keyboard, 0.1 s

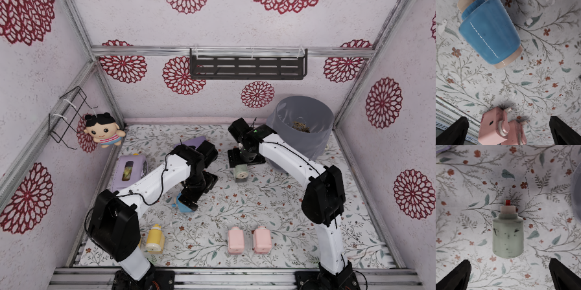R 105 739 534, -4 95 32, 99 0 14, 87. L -57 739 378, 12 99 0, 56 -7 82, 88. Camera 879, 0 76 65, 100 0 0

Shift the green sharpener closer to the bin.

L> d2 w1
